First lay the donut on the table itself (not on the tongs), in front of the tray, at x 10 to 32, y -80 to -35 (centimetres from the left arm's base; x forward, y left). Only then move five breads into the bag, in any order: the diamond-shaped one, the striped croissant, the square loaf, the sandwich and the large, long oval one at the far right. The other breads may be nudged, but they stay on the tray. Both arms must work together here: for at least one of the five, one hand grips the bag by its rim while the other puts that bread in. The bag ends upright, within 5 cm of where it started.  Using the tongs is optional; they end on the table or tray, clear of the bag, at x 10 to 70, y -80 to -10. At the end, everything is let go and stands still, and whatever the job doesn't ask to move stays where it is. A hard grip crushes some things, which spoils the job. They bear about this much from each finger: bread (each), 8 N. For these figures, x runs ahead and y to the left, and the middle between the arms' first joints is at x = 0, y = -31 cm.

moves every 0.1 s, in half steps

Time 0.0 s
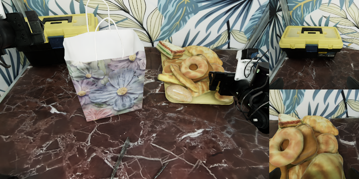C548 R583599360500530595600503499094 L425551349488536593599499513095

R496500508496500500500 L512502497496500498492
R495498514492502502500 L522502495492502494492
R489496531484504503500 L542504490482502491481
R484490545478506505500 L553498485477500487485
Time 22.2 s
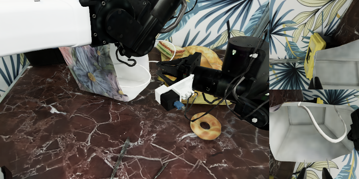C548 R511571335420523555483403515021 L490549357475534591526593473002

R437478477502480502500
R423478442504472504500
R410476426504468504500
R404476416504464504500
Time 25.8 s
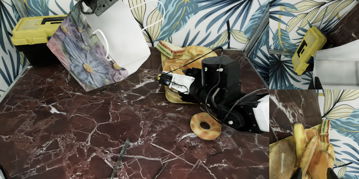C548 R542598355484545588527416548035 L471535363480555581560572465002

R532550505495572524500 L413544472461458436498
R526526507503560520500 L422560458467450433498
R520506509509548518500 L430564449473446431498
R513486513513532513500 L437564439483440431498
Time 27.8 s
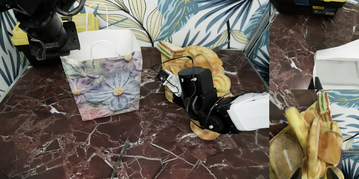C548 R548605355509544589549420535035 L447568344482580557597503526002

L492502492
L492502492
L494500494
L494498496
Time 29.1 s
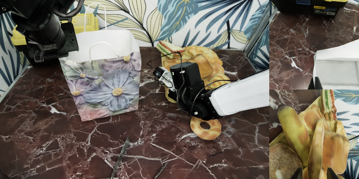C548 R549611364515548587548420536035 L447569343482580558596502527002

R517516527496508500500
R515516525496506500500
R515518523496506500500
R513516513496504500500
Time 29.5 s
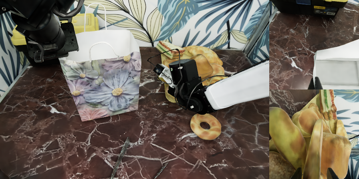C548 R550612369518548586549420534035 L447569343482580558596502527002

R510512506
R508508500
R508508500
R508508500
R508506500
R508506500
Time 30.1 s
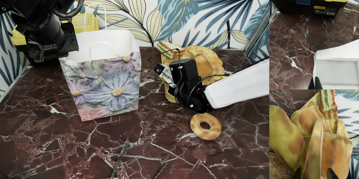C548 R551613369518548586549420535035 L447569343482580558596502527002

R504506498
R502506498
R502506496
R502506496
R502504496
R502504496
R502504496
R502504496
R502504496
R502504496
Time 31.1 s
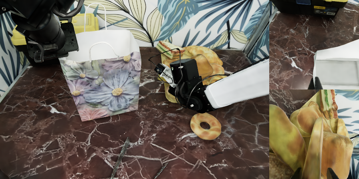C548 R551613369518549585550421535035 L447569343482580558596502527002

R502504498
R502504498
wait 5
R500500500500500500495
R500500500500500500495
R500500500500500500495
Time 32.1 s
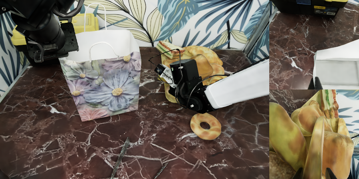C548 R551613369518549585550421535030 L447569343482580558596502527002

R500500500500500500495
R500500500500500500495
R500500500500500500495
R500500500500500500495
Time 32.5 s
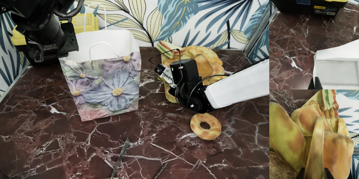C548 R551613369518549585550421535025 L447569343482580558596502527002

R500500500500500500495
R500500500500500500495
R500500500500500500495
R500500500500500500495
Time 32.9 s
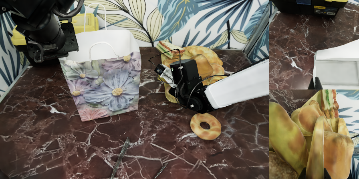C548 R551614369518549585550421535019 L447569343482580558596502527002

R500500500500500500495
R500500500500500500495
R500500500500500500495
R500500500500500500495
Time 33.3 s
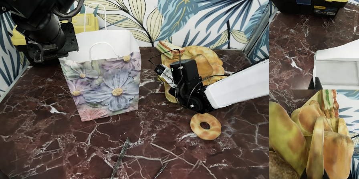C548 R551614369518549585550421535015 L447569343482580558596502527002

R500500500500500500495
R500500500500500500509
hold
hold
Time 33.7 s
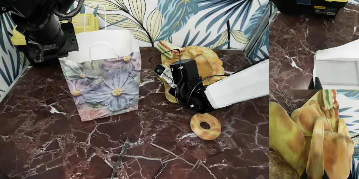C548 R551614369518549585550421535015 L447569343482580558596502527002

hold
R502486500504502502500
R504472498506502504500
R508452498510502506500
R510430498516502507500
R512416499521504511500
R510410502523504511500
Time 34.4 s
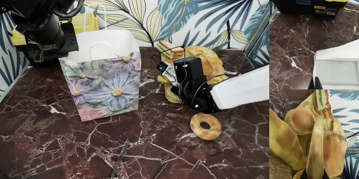C548 R552608368517546587552420532015 L447569343482580558596502527002

R508430504518504509500
R506452504512502505500
R506468504508502504500
R504472504508502504500
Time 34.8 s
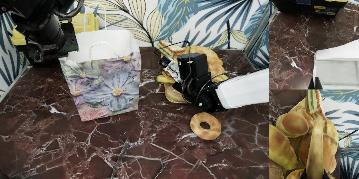C548 R553604368517544588553420529015 L447569343482580558596502527002

R502472502508502504500
R502472502508502504500
R502474502508502504500
R502478504506502502500
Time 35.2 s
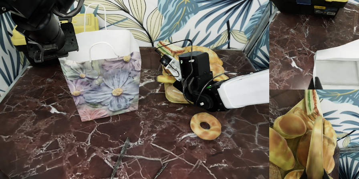C548 R553601368517542589554420527015 L447569343482580558596502527002

R502488502
R500494502
R500496502
R500496502
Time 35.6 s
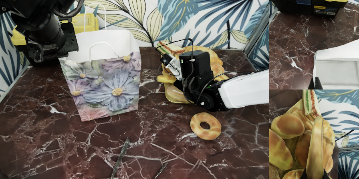C548 R554601368518541589554420526015 L447569343482580558596502527002

R498496502
R498496502
R498496502
R498496502
R498496502
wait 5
R498498498500498504500 L502488502498502500498
R496496496500498508500 L502476504498504502498
R494496490501498512500 L504460510498512506498
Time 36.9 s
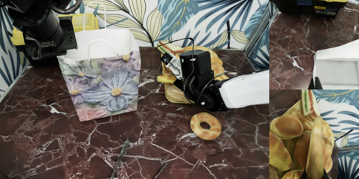C548 R554599368517540590555421525015 L446566342481580557597504526002

R491500484501496516500 L509452518498520510498
R489506476497494518500 L513444525497530516498
R491512470495494522500 L517440531495538522498
R486514467495492526500 L526438539493550532498
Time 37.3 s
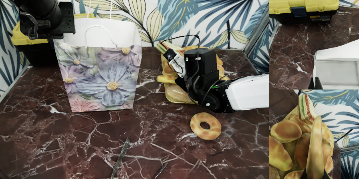C548 R553596366513539591563426522015 L448555347483578560598512512002

R484516461493492528500 L534440542492558540498
R482520455491490530500 L546444546494566550498
R478518451490488535500 L558450545499570558498
R471520445488488539500 L572458539505570566498
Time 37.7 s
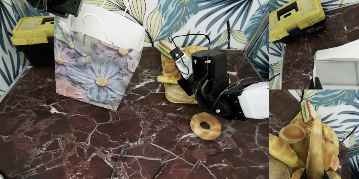C548 R552594361505539592574436523015 L455545356484575564592535482002

R469520441486486541500 L582462536513568569498
R467522437486486543500 L589472530521560571498
R469526435484484543500 L595478530529554571498
R467526437482484543500 L595492524537542564498
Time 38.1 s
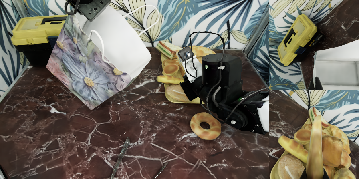C548 R548592354492538592585454527015 L470541358482565574563565458002

R465526438482484541500 L591508520539532558498
R463524438482484541500 L575516515538520546498
R463526436480482541500 L562504509542512532498
R465526438478482541500 L548494508541506520498
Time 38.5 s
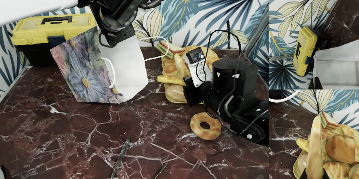C548 R544590347480537591590471532015 L483549358477553582535583456002

R465524438478482541500 L540490504537502512498
R463524440478482541500 L528482503532500503498
R463524440476480541500 L520480501528498499498
R461522442476480541500 L514480501522498495498
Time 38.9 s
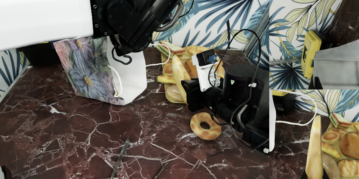C548 R539588339465534587592496539015 L488552358475541588523591465002

R461520444476480541500 L512476499518498493498
R459516446474478541500 L508476500516498491498
R460514448474478539500 L508482500514498491498
R460508454474478539500 L508486500512498491498
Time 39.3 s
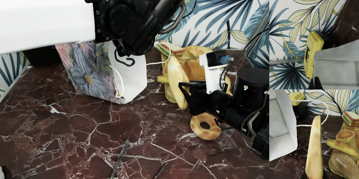C548 R535585334453529583588515544015 L489551358474537589522592468002

R458506456472478539500 L508486498510500492498
R458502462472478539500 L506486498510500490498
R458498468472478537500 L506488498510500490498
R461492476474480535500 L506486498510500490498
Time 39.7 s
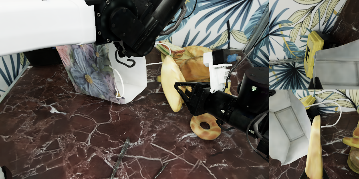C548 R529582329441525577578539548015 L489551358474537589522592469002

R463482484478482535500 L506484498510500490498
R466470494482484533500 L504482498508500490498
R466460502485486531500 L502484500506500492498
R470458507487488527500 L500488500504498496498
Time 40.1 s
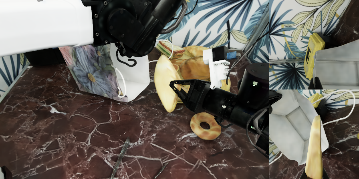C548 R525579328434523572570554547015 L490550358475535590525592471002

R472462509489488525500
R476472509491490520500
R478478509493490516500
R480482507495492512500
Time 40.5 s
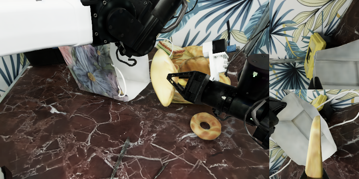C548 R522575329430519569562563546015 L490549358475534591526593473002

R484480507496492510500
R486484505498494508500
R490490502498494506500
R490494502500494502500
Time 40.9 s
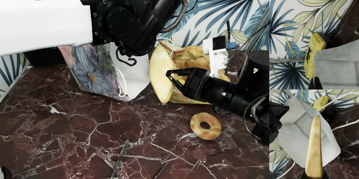C548 R521573330429517569560566546015 L490548357475534591527592473002

R490498500500494502500 L502504502
R490498500 L502506502
R492498500 L502506502
R492498500 L502506502
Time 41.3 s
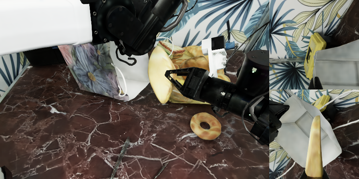C548 R520573330428516568559566546015 L490548357475534591527592473002

R496496500 L502506502
R498496500 L502506502
L500504500
L500502500
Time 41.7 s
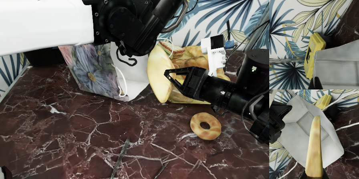C548 R519572330427516567558567547015 L490549358475534591526592472002

hold
hold
R490506508496500496500
R481512517492498494500
R459524532488496493500
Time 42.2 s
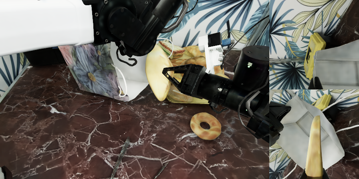C548 R518572332427517566558567547015 L490549358475534591526592472002

R446536541481494489500
R432546543479492489500
R426544543481490489500
R428544543484492491500
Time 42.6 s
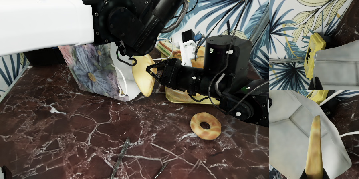C548 R507579341426528561560568543015 L490549358475534591526592472002

R430544543486492491500
R440540535488494493500
R451536530490496492500
R467532524492500494500
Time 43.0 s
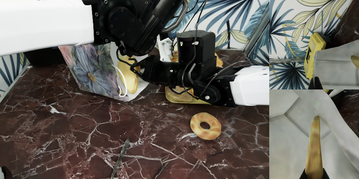C548 R497584346423532555559568543015 L490549358475534591526592472002

R475530519494500494500
R486526511494502494500
R494520504494502496500
R498516502496504496500
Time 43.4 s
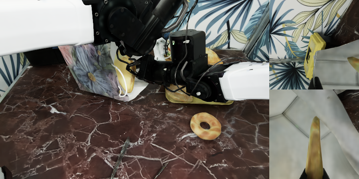C548 R494585348423533554560568542015 L490549358475534591526592472002

R500516500496504496500
R500516500496504496500
R500516500496504496500
R500516500496504496500
R502514500
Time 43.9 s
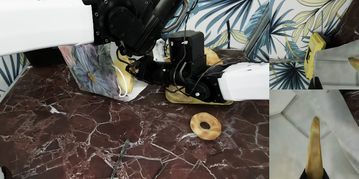C548 R494586348423534554560568542015 L490549358475534591526592472002

R504510502
R504508502
R504506500
R502506500
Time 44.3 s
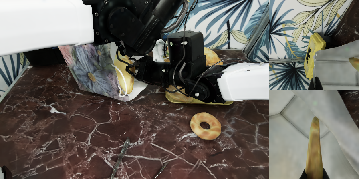C548 R494587348424535555561568541015 L490549358475534591526592472002

R502506500
R502504500
hold
hold
